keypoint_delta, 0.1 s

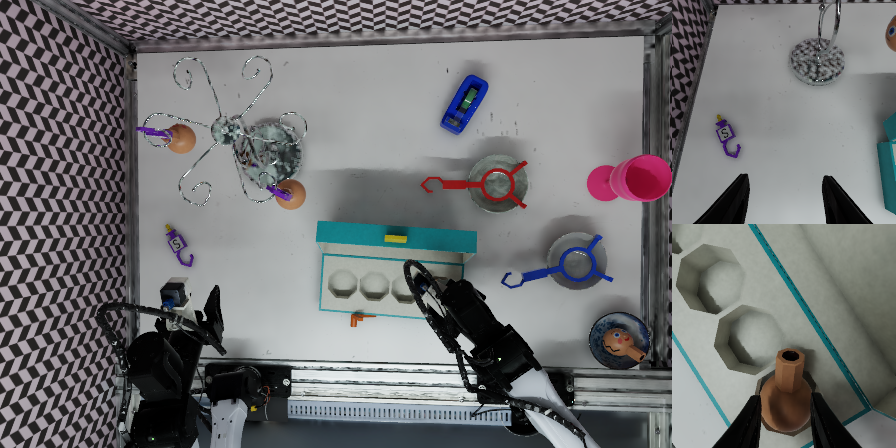R 108 988 -160, -38 89 25, 57 2 82, 34. L -330 850 -145, -1 71 71, 100 0 0, 48. Camera 1071, -10 99 -2, 100 10 0

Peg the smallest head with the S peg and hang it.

R480472514533516481533514481 L500500500505500500496500500
